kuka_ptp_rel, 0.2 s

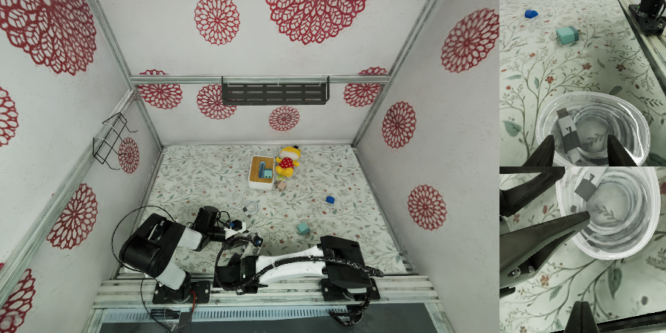R joints 89 114 79 -44 29 117, 93 95 50, 52 15 -84, -40 -83 -39, 0. L joints -23 91 16 27 56 41, 186 75 46, 3 -92 -40, -100 -3 0, 44. Camera -134 62 879, 64 -1 -77, -2 -100 0

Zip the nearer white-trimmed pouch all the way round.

R: PTP_REL {A1 0.05, A2 0.13, A3 0.26, A4 -0.10, A5 0.28, A6 0.06}
L: PTP_REL {A1 -0.10, A2 -0.20, A3 0.07, A4 -0.36, A5 -0.17, A6 -0.10}
